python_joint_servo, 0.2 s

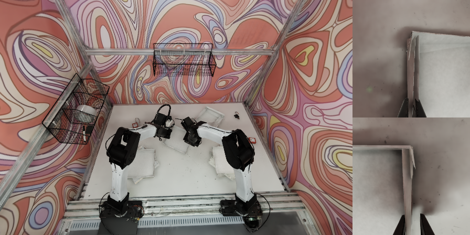R joints 35 120 86 -43 6 60, 374 -70 22, 23 4 -97, -43 -89 -14, 18. L joints -24 118 78 -17 8 -3, 445 79 22, 41 -34 -85, -42 -89 15, 9. Camera -118 37 871, 64 -1 -77, -1 -100 1
right.servo_j([0.604, 2.096, 1.496, -0.752, 0.105, 1.046])
right.gripper.move(0.018)
left.servo_j([-0.421, 2.068, 1.353, -0.295, 0.143, -0.058])
left.gripper.move(0.009)

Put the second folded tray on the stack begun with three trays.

right.servo_j([0.604, 2.096, 1.496, -0.751, 0.105, 1.046])
left.gripper.move(0.000)
